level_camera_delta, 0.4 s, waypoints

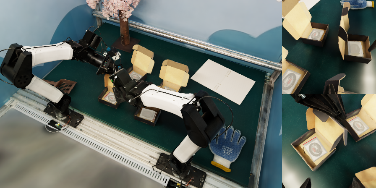R -76 742 631, -22 67 71, 93 -7 36, 55. L -106 734 735, 85 50 -18, -22 2 -97, 0. Camera 899, 0 77 63, 100 0 0

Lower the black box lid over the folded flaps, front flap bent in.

R500500500500500500501 L508491514496491495500
